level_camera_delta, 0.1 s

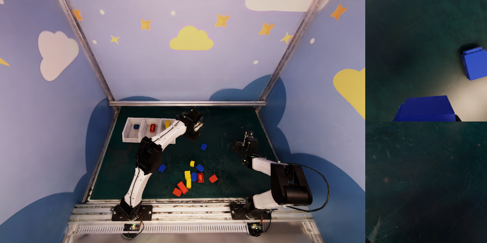R 393 846 486, 20 62 76, 97 1 -26, 97. L 63 807 518, 21 95 24, 74 1 -67, 43. Camera 908, 0 78 63, 100 0 0

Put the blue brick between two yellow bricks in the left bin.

R500500500500500500500 L458456503499491501457
